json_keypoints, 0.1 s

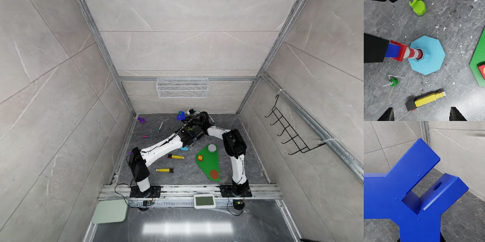R 496 43 195, 39 91 -16, 90 -41 -17, 28. L 274 23 221, 49 -1 -87, -53 -79 -29, 56. Camera -122 65 910, 65 -1 -76, -1 -100 0
{"right": {"points": [449.0, -66.1, 214.1, 474.1, 52.7, 199.0, 517.1, 32.9, 191.0]}, "left": {"points": [214.5, 24.5, 325.1, 253.7, -7.0, 209.7, 294.1, 53.3, 231.9]}}

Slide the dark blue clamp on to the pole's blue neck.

{"right": {"points": [453.4, -56.2, 237.4, 487.6, 59.1, 231.9, 506.1, 51.8, 229.9]}, "left": {"points": [214.0, 29.6, 339.8, 258.0, -12.1, 229.6, 296.3, 50.6, 247.1]}}
